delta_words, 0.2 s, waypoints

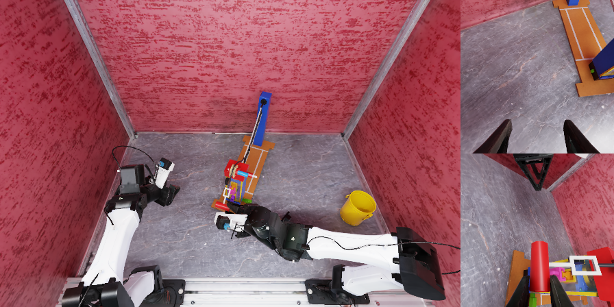R 7 692 333, -65 39 65, 26 -69 68, 19. L -211 712 434, 36 66 66, 88 -1 -47, 54. Camera 893, 1 77 64, 100 -1 0

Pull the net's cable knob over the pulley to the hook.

R right 10 down 55 away 25 tipaway 28 ccw 1 tipright 9 close 19 L up 1 tipaway 0 close 1
